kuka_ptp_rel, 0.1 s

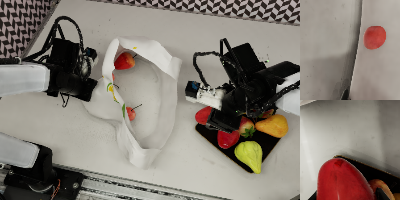R joints 35 81 53 -43 -10 -45, 229 -107 90, 16 31 -94, 98 -17 11, 57. L joints -3 77 30 -13 4 7, 289 274 24, 48 -11 -87, -22 -98 0, 2. Camera -129 -12 690, 53 11 -84, 20 -98 -1

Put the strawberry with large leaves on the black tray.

R: PTP_REL {A1 0.01, A2 0.72, A3 -1.42, A4 2.08, A5 0.00, A6 0.04}
R: GRIP(51.3)
L: GRIP(0.0)
